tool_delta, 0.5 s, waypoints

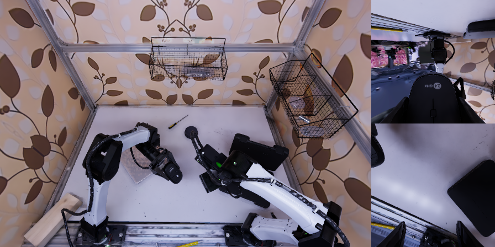R 97 700 288, -10 96 27, 89 -4 45, 62. L -66 748 342, 75 26 -61, 64 -3 77, 58. Camera 893, -1 77 63, 100 1 0

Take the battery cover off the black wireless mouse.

R542415515520533469499 L499498500500500498459
